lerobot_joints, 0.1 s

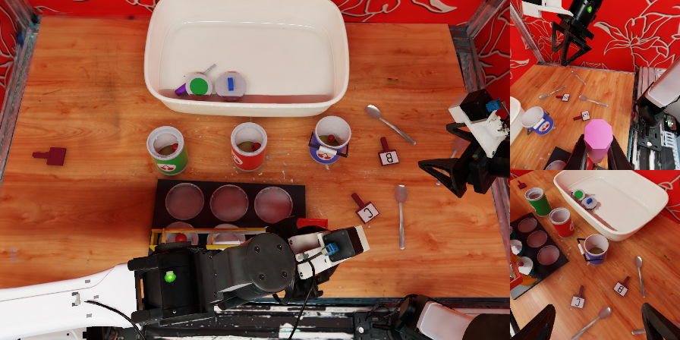R joints -26 77 80 -79 -48 -70, 278 -302 262, 49 59 -64, 76 -64 -2, 81. L joints -79 78 68 -14 -10 4, 107 -117 297, 35 -85 -39, -94 -32 -13, 16. Camera -12 18 860, 38 -3 -93, 1 -100 3
{"right_j1.pos": -26.2, "right_j2.pos": 77.3, "right_j3.pos": 80.5, "right_j4.pos": -79.0, "right_j5.pos": -48.3, "right_j6.pos": -70.0, "right_grip.pos": 92, "left_j1.pos": -78.9, "left_j2.pos": 77.8, "left_j3.pos": 68.3, "left_j4.pos": -14.0, "left_j5.pos": -10.4, "left_j6.pos": 3.5, "left_grip.pos": 18}

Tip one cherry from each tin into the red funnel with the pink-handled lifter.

{"right_j1.pos": -26.2, "right_j2.pos": 77.3, "right_j3.pos": 80.5, "right_j4.pos": -79.0, "right_j5.pos": -48.3, "right_j6.pos": -70.0, "right_grip.pos": 94, "left_j1.pos": -79.6, "left_j2.pos": 79.0, "left_j3.pos": 66.1, "left_j4.pos": -9.7, "left_j5.pos": -13.5, "left_j6.pos": 2.5, "left_grip.pos": 0}
